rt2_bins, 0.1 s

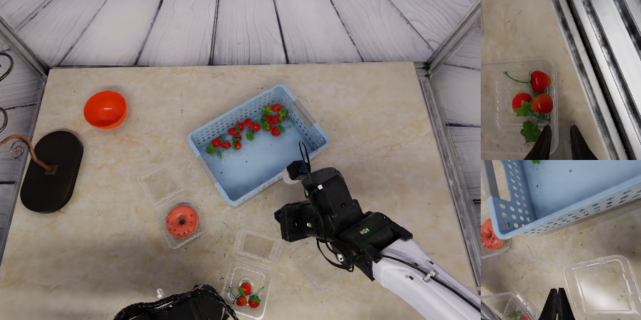R 290 -85 97, 29 49 -83, 25 -87 -43, 0. L 101 37 33, 6 -53 -84, -91 31 -27, 18. Camera 156 7 761, 37 -1 -93, -2 -100 0

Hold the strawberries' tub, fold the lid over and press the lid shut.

0 128 128 128 128 128 128 255 129 127 128 128 128 128 204
